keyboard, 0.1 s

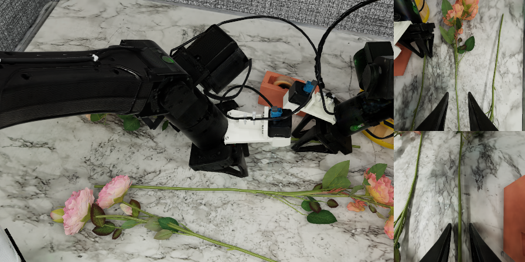R 191 692 494, -69 72 6, 15 6 99, 30. L 67 591 381, 53 85 -1, -12 6 -99, 31. Camera 711, 0 80 60, 100 0 0

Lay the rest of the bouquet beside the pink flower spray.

R> d1 r10 i1
